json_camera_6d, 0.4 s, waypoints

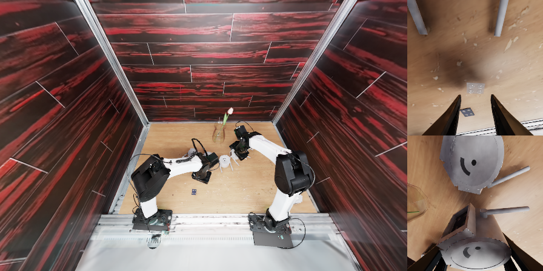R 216 124 827, -9 46 88, 57 75 -33, 72. L -12 275 762, 0 63 77, 93 28 -23, 51. Camera 795, -1 -63 -78
{"right": {"position": [0.216, 0.124, 0.827], "rotation": [0.818, -0.472, 0.330, 0.568, 0.752, -0.333], "gripper": 0.072}, "left": {"position": [-0.012, 0.275, 0.762], "rotation": [0.363, -0.722, 0.589, 0.932, 0.279, -0.233], "gripper": 0.051}}

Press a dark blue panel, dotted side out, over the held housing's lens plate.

{"right": {"position": [0.234, 0.161, 0.830], "rotation": [0.827, -0.455, 0.331, 0.562, 0.692, -0.452], "gripper": 0.031}, "left": {"position": [-0.012, 0.275, 0.762], "rotation": [0.363, -0.723, 0.589, 0.932, 0.278, -0.233], "gripper": 0.051}}
